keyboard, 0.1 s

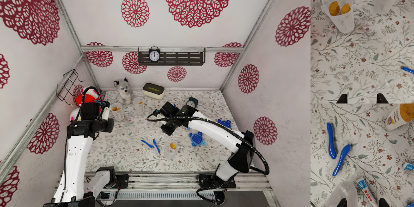R 64 676 371, -25 94 24, 62 -3 78, 31. L -250 618 370, 7 82 57, 99 0 -14, 31. Camera 879, 0 77 64, 100 0 0

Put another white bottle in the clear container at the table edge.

R> a4 f4 w27 q2 j1 x1 L> x1
